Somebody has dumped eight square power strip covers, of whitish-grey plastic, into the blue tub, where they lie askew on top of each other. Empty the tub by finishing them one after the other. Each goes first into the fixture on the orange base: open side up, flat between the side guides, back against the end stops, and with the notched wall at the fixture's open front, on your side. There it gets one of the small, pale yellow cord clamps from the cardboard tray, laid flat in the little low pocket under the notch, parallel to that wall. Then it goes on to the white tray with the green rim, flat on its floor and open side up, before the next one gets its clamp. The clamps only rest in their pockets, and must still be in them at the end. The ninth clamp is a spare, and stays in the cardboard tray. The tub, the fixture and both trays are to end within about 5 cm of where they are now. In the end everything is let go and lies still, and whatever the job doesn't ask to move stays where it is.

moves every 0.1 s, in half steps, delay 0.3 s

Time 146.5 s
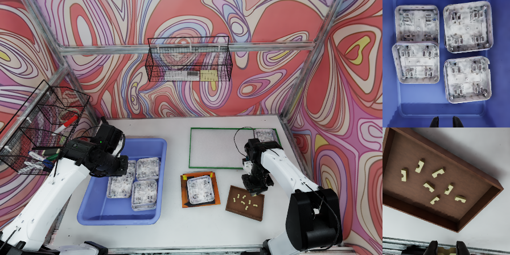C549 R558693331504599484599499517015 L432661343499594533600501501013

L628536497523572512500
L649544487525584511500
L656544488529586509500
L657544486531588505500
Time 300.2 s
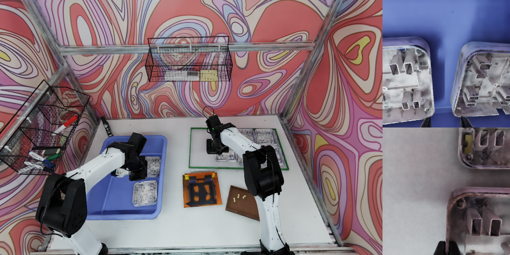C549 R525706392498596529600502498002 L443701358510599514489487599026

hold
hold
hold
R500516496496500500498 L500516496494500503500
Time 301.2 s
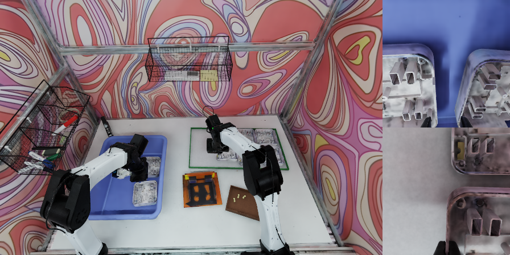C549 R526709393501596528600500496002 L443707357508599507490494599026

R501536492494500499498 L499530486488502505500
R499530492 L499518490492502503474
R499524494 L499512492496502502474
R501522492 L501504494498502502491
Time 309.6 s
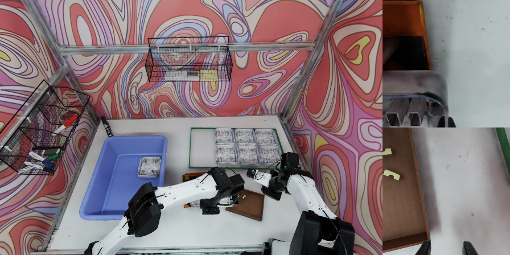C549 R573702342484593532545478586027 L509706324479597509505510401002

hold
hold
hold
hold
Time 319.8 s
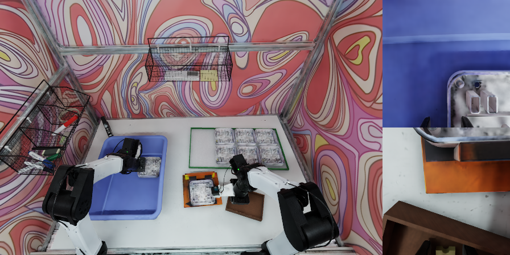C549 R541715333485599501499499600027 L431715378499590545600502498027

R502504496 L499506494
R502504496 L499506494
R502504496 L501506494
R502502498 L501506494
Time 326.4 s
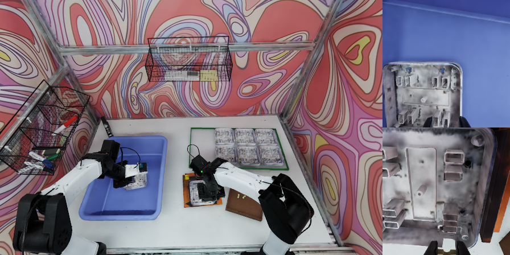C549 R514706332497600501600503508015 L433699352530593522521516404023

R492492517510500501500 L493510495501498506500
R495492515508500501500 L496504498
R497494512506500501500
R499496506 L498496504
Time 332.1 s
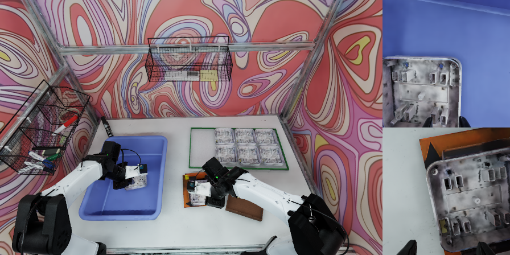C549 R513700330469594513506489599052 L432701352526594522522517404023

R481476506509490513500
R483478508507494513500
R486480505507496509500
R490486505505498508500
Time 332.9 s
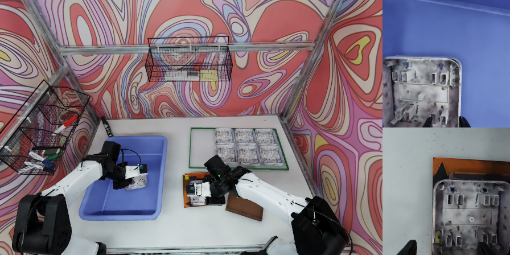C549 R510697331460591513493483598052 L432701352526594522522517404023

hold
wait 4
R496510498495500509490
R490522497490498519490
R483534494485496532495
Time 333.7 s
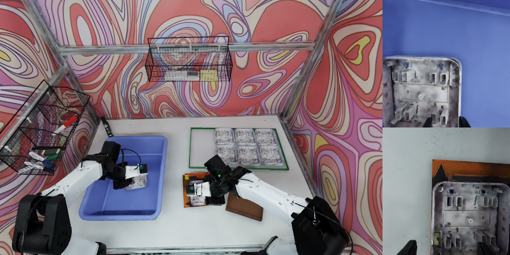C549 R509697331460591513493483598052 L432701352526594522522517404023

R473538495484494538500
R471544493481492532500
R473548493482492524500
R481546494483494514500
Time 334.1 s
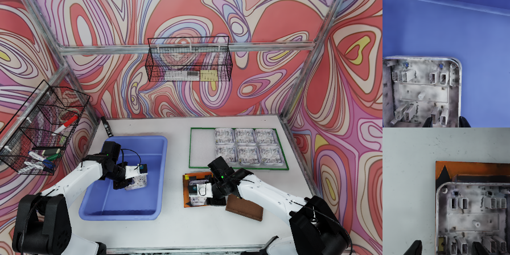C549 R510702329451587508496489599043 L432701352526594522522517404023

R489546491482494504500
R495540492486496499500
R499534492488496497500
R498520496492498499460
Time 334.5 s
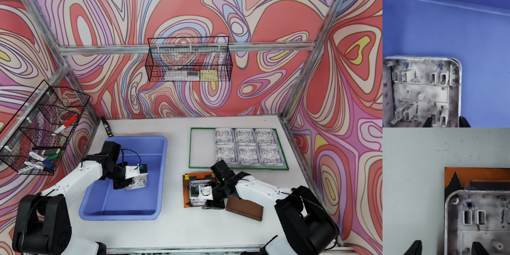C549 R507709328444583499495498600043 L432701352526594522522517404023

R498512496494498501460
R498508498496498500479
R500510496
R501510494494498499500
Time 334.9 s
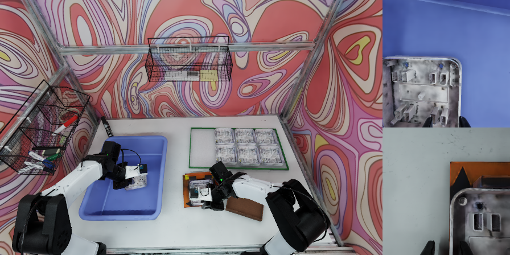C549 R507712328445583496494501600002 L432701352526594522522517404023

R501510494494498499500
R501510492494498499498
R501510490494500499498
R501510488494500499498
R501508486494500499498
R502486484500500504498
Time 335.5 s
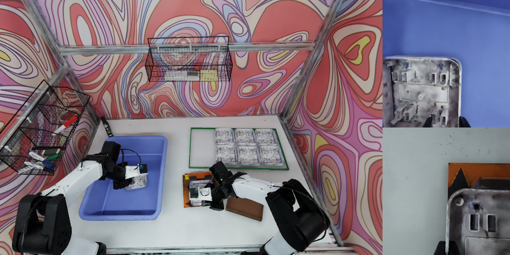C549 R507713328445583496494501600002 L432701352526594522522517404023

R502462482509500507498
R503430488518506514498
R500402500526514517498
R497406549519536512498
R495424593509558505498
R494452637498576502498
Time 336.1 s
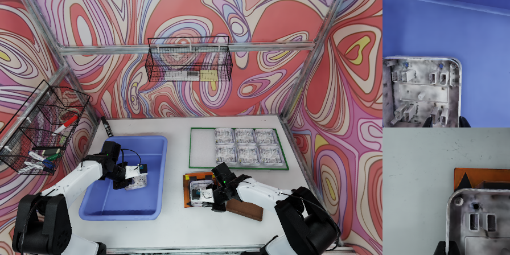C549 R508705325440580502495493600002 L432701352526594522522517404023

R493462670498588502498
R496474681498594502498
R497478683500596504498
R498478681503596506498
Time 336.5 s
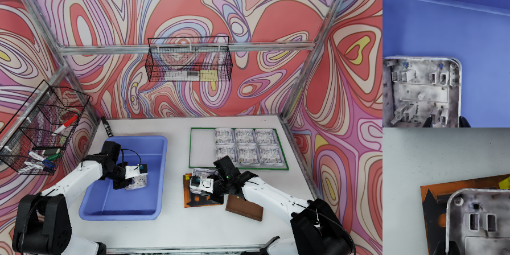C549 R506697339442579519523493597002 L432701352526594522522517404023

R500478681503596506498
R504478679505596506498
R506478674504596504498
R511482666502596502498
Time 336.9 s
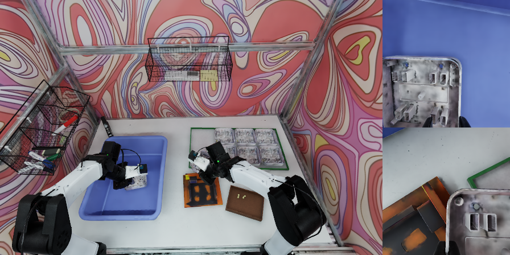C549 R504699363456582537561498579002 L432701352526594522522517404023

R516488659500598502498
R520494653500596500498
R525502646500596498498
R521516643502588498498
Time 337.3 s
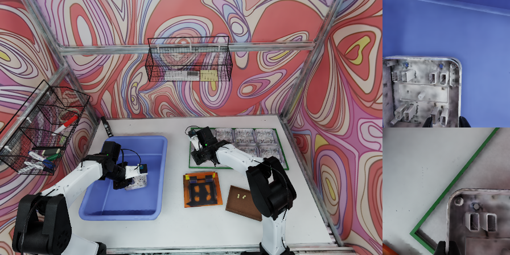C549 R501698389473582550588500548002 L432701352526594522522517404023

R514528637506580497498
R510536601506554497498
R507540570508532497498
R517522528503520494498
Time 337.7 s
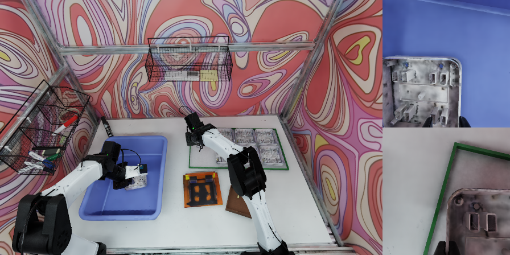C549 R498701414492582557599503511002 L432701352526594522522517404023

R516496522508514495498
R518478520512512495498
R516474520514512497498
R516474520512512497498
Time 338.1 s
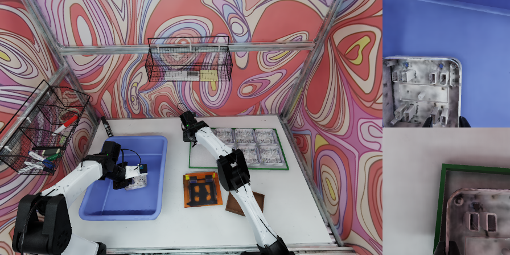C549 R497709420497583555600503502002 L432701352526594522522517404023

R516474520512510497498
R514474519512508497498
R510480515510506497498
R503484512508504499498
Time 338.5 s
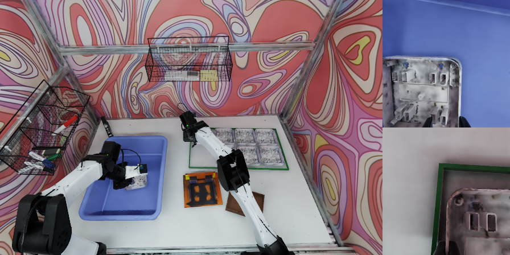C549 R498709421498583556600502499002 L432701352526594522522517404023

R499486508
R496488504
R494490503
R496492500
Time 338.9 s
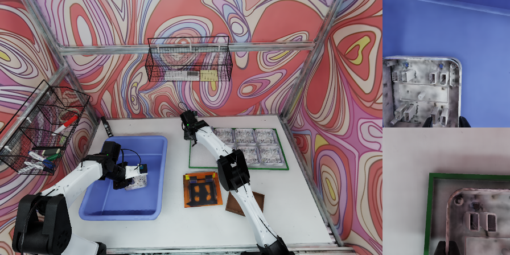C549 R499708422502581559600500496002 L432701352526594522522517404023

R496494498
R498494498
R498496498
R498496498
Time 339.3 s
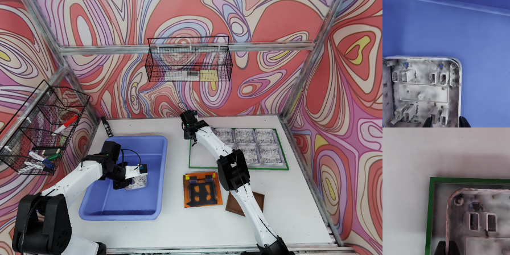C549 R499707423502580560600501496002 L432701352526594522522517404023

R498496498
R498496498
R498496498
R498496498
R498496498
R500496498
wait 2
R500514496496500498498 L502518496494502501500
R499532492494500497498 L501536492490502501500
R501548492492500497498 L501554488484502502500
R503564490489500495498 L501560486484504500500
R505572489487500493498 L500560482482504500500
R505580487487500493498 L500560478480504500500
R507584487487500493498 L502550478484502500500
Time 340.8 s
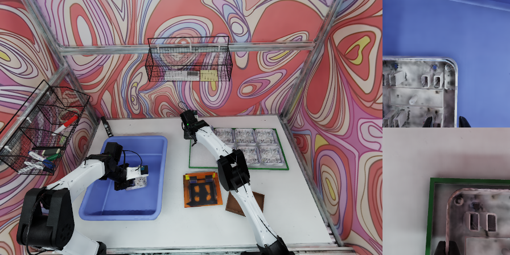C549 R499707423502580560600501496002 L431707351525595516521510403023

R507590487485500493498 L502540480486502499500
R507584489485500493498 L502524484492502499477
R503574492487500493498 L503516486494502499477
R503568492489500495498 L503510488496502498492
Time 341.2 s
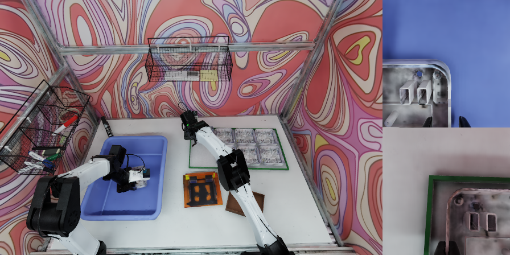C549 R500709422502581559600500496002 L431714349525597508521502402023

R503560492489500495498 L501510490
R503558492489500495498 L501510490
R503558490489500495498 L501510490
R503554490491500495517 L503510490
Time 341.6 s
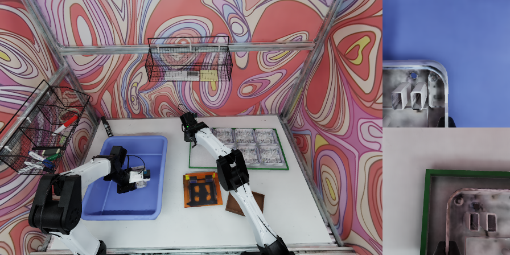C549 R500711422503582558600499496002 L431715349525597506521501402002

R503538492494500497517 L503510490
R505532491494500497512 L503510490
R505530493494500497500 L501508490
R505530491494500497500 L501508490
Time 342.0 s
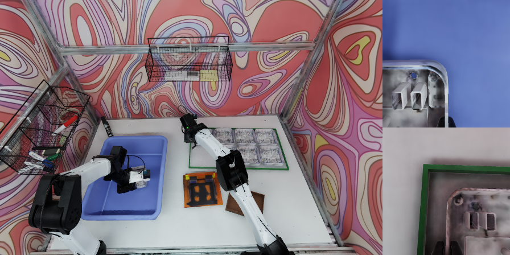C549 R500715422503582557600499496017 L431715349525597506521501402002

R503528492494500499500 L501508490
R503520494 L501510490
R502512496498500498500 L501510490
R500488498500500502500 L501488494506502499499
R498466500504500504500 L502466498514502499499
R492432505511496507500 L501432492518498498499
R487398507515494511500 L501400490522496498499
R497376490513480509510 L511364489516492500499
R507354469509466507510 L520348478505488506499
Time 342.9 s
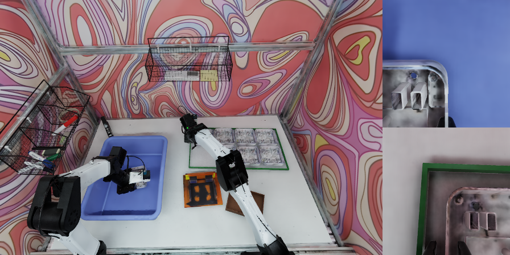C549 R500715422503582557600499496017 L431713348525596508520503402002

R535350432504452502506 L541342490503484508499
R558356414502442500500 L552344497507478511499
R578384398498438496500 L580380492509476511499
R582404395497436494500 L601410490513472513499
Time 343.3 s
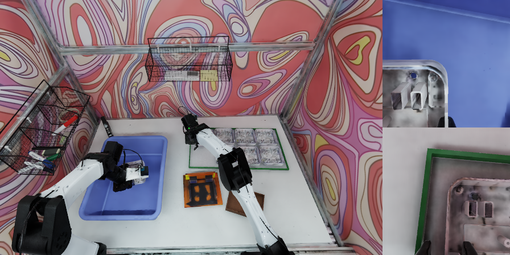C549 R502710414498585552600498507027 L436693347526596514520509403002

R579426389495434492500 L618446478511474513499
R577436384495434488500 L625464479511474513499
R578438381497432486500 L623476481509474513499
R580440377496432484500 L623480483509476513499
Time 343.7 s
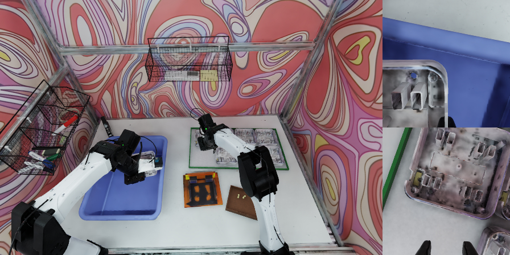C549 R519703395491591540594495533027 L455679343521596518521513403002

R584442377496432484500 L631478487513478509499
R586448377496432482500 L638476490515480505499
R584456379500432482500 L634500494516484498499
R584464381502432480500 L629524499516488496499
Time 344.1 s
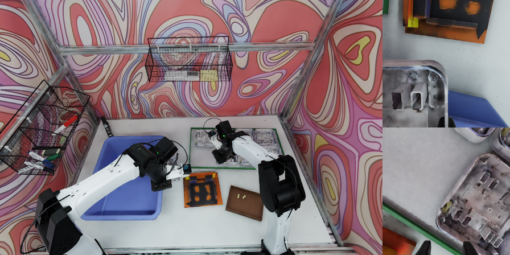C549 R534700375489595530581491558027 L479680336514598516520513403002

R577482392506440481500 L596550492512496497499
R572500402508446483500 L579558490507506493499
R552512420505464489500 L555546484505512493499
R536514442506478495500 L542540478501516494499
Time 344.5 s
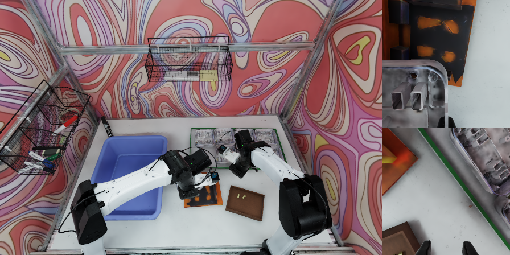C549 R550699356492597523561486578027 L500688331512598515518513403002

R516496476510488499500 L530528481502514496499
R506484495512492501500 L523520486502512498499
R499472508514494503500 L516508494504506498499
R497470510512494503500 L512502501506504497499
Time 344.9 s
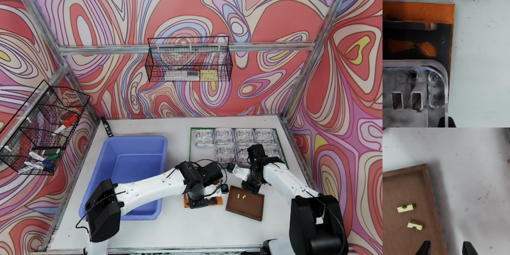C549 R558706343495598517550488585027 L506697326512599512510510401002

R499472506510496503500 L510500501506502497499
R498472504510496503500 L508498503506502497499
R498474504508498503500 L509496505508500497499
R496482500504498504500 L509494507508500497499
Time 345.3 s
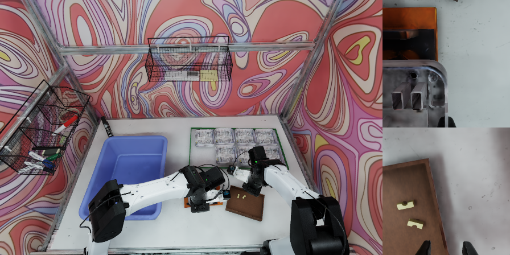C549 R558706344494598519549486586027 L507700324512599510507509401002

R496494498 L507492507508500497499
R496496500 L507490509508500497499
R498496500 L507490507508498499499
L505490508508498499499
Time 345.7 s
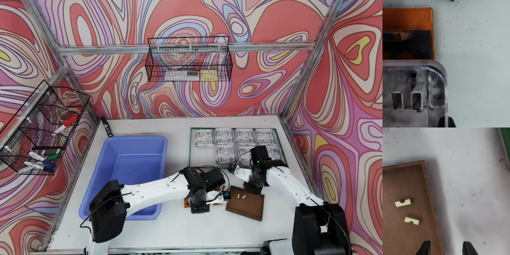C549 R558703344494597524548482586027 L507700323512599509506508401002

R498496502 L505490508506498499499
R498496504 L503492510
R500498504 L503492510
L505492508
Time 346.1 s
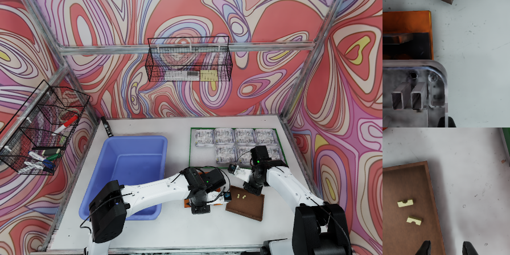C549 R557703344493597523548483586027 L508700323512599510505509401002

L505492506
L504492504
L502496502
hold
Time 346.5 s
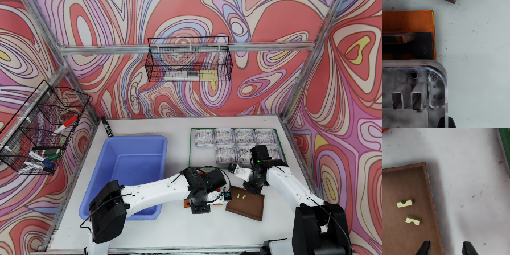C549 R557702345493597524548483586027 L508700324512599512506511401002

hold
hold
L502506502
L506516503
